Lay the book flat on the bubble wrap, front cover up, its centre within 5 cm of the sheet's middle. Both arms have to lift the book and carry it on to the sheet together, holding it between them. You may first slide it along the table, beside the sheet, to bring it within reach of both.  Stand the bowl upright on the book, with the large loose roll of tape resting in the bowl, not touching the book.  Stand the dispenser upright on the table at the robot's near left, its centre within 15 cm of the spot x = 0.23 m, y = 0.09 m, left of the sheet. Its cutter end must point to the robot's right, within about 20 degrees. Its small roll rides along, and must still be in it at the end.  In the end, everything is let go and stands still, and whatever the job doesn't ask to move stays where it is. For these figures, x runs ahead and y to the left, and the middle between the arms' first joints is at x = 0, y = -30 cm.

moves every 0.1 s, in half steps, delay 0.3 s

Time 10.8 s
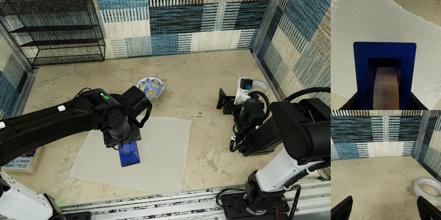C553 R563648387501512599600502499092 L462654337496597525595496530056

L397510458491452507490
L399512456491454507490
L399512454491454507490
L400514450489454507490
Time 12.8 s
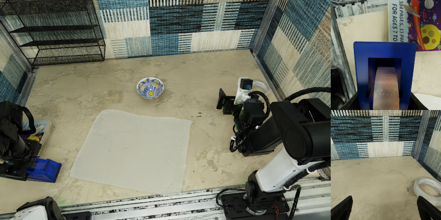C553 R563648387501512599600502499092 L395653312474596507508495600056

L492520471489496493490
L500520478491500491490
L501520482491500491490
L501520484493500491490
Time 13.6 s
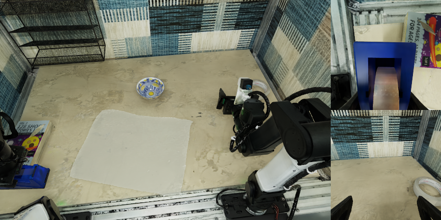C553 R563648387501512599600502499092 L387653306473596502497497600056

L511520491493502491490
L511522493493502491490
L511520493493502491490
L511520493493502491490
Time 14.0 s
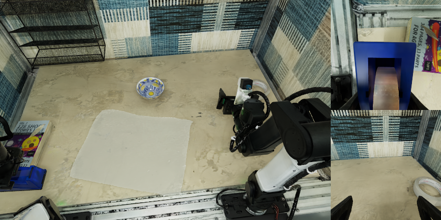C553 R563648387501512599600502499092 L386653305473596501494497600056

L511518493493502491490
L508512495496502494490
L506506496
L504502498
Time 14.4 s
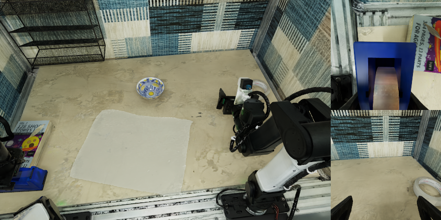C553 R563648387501512599600502499092 L386654305475597499494499600056

hold
hold
hold
L500520498
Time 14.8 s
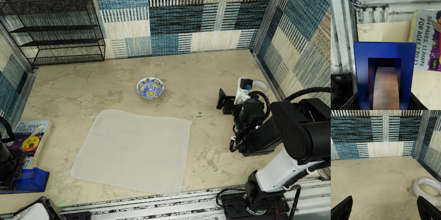C553 R563648387501512599600502499092 L387655304477597499495500600056

L500540498
L500556498
L496558502500500500490
L491546509
L489536513
L489528513506500502490
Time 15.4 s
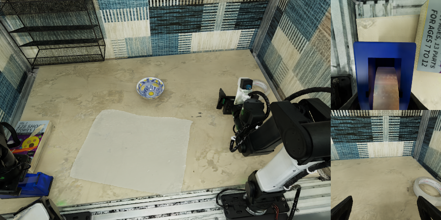C553 R563648387501512599600502499092 L388663302479598496495503600056

L491528511
L493518509
L495510508
L496510506502500502520
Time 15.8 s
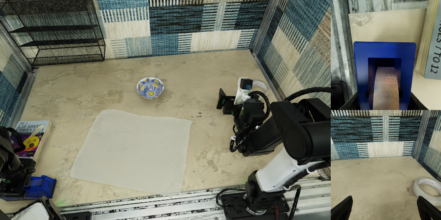C553 R563648387501512599600502499092 L388668303478598497495502600056

L495510508502500502520
L495508508502500502518
L502510496
L507508491
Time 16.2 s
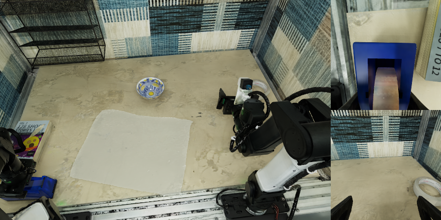C553 R563648387501512599600502499092 L387669304478597498495501600065

L507506491
L507468491
L507432491
L502390494
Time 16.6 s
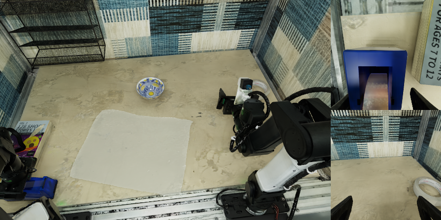C553 R563648387501512599600502499092 L386670305476597500495499600074

L500364498
L488396503496492504500
L475434510492484505500
L461482517487474507500
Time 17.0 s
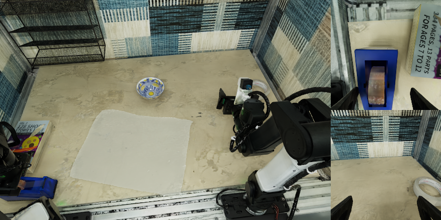C553 R563648387501512599600502499092 L385660306475597501495498600074

L447500530489470511500
L436506541495468516506
L428498552502468522506
L421494560504466526505
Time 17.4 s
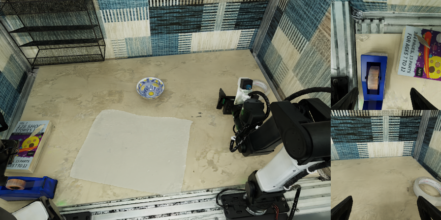C553 R563648387501512599600502499092 L381651309473596496488501599075

L423496558504468526500
L442494544504474522500
L451492538504478520500
L457490533505480518500
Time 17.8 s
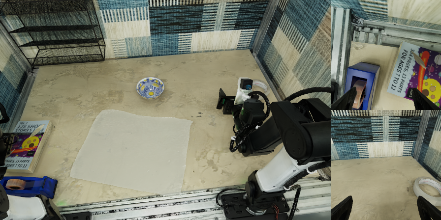C553 R563648387501512599600502499092 L371655316469594487474505596081

L457492535503482516500
L462494529503484514500
L472490520501488510500
L476488518501490510500
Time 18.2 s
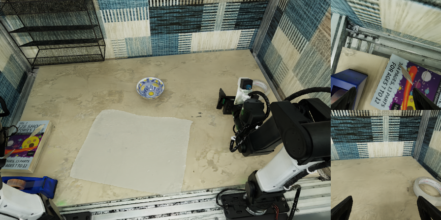C553 R563648387501512599600502499092 L364656321463592484463502593081

L479488516501490508500
L479490516501490508500
L481492515501490508500
L479492514499492508500
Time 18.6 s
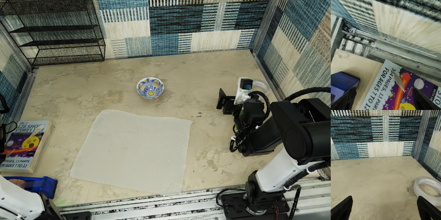C553 R563648387501512599600502499092 L360657325461590481458500591081

L479492514499492508500
L483490513500494506500
L489490509502494506500
L492488505502496504500
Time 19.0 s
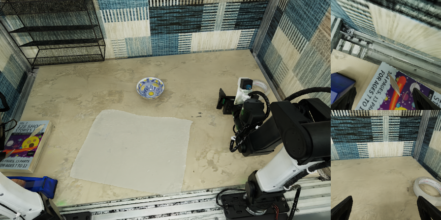C553 R563648387501512599600502499092 L358657326460589480455500589081

L494488505
L494488505
L494488505
L496490502
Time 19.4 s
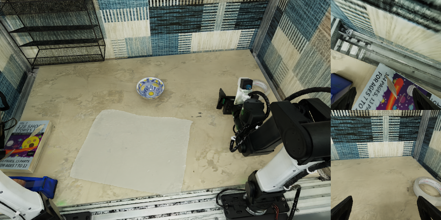C553 R563648387501512599600502499092 L357658327459589479454499589081

L500496498
L502500496
L502500496
hold
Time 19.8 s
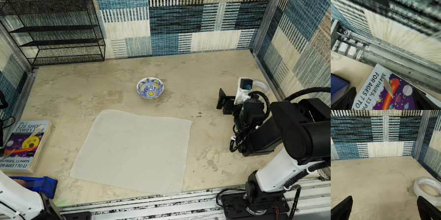C553 R563648387501512599600502499092 L356656328457588480453497588081

hold
hold
hold
hold
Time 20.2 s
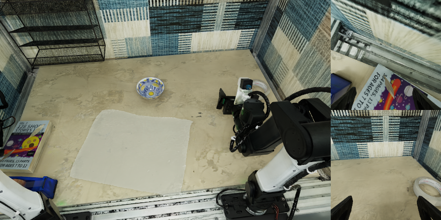C553 R563648387501512599600502499092 L356656327458588479453498588081

L491514493498494502500
L481528486494488502500
L471548482492482501500
L466560477492478501500
L469566481496482502500
L479568488500486500500
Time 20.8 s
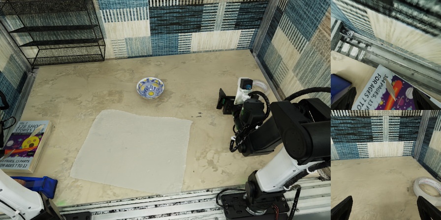C553 R563648387501512599600502499092 L356658327459588476451501587081

L491566493504492498500
L496564496504494498500
L513552511508496495500
L528542528511496491500
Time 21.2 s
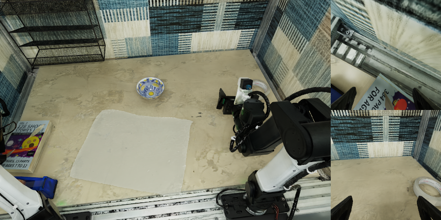C553 R563648387501512599600502499092 L352667325461587470445504583081

L544534546513500485500
L558530557516502481500
L566528572518502477500
L572526582522502478500
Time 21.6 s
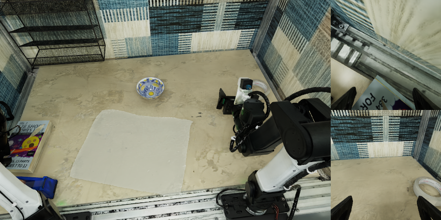C553 R563648387501512599600502499092 L352673325462587469443504582082

L575526586522500474500
L579528585522500472500
L584530583523500470500
L586530581521502470500
